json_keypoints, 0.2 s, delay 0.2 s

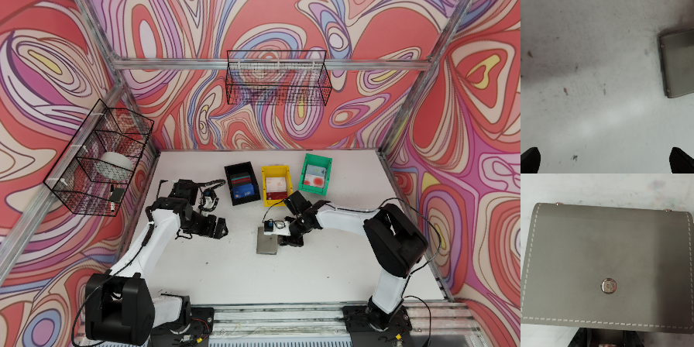R 257 -25 18, 0 46 -89, 100 -1 0, 28. L 247 216 123, 19 -36 -91, -29 -91 30, 91. Camera -130 61 878, 64 -1 -77, -1 -100 0
{"right": {"points": [256.9, -80.3, 124.3, 233.1, -24.7, 17.8, 281.5, -24.9, 17.9]}, "left": {"points": [224.2, 258.5, 232.5, 231.4, 165.0, 139.3, 263.4, 266.1, 106.4]}}

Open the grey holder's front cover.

{"right": {"points": [250.0, -86.7, 128.3, 213.3, -29.3, 23.9, 280.8, -27.8, 22.8]}, "left": {"points": [224.1, 258.3, 232.6, 231.4, 165.0, 139.2, 263.3, 266.1, 106.5]}}
